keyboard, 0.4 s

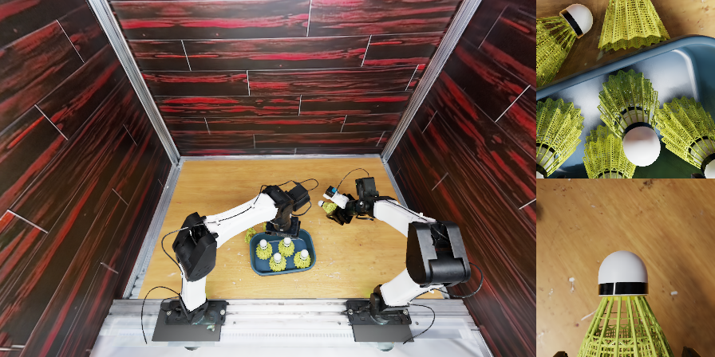R 253 794 474, -48 78 39, 56 -7 82, 63. L 44 748 347, 11 99 4, 97 -10 -22, 64. Camera 884, -2 77 63, 100 2 0

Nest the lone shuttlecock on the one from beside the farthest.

R> a87 r18 s14 i10 q10 j19 x5 L> a17 r47 w87 k5 q3 l27
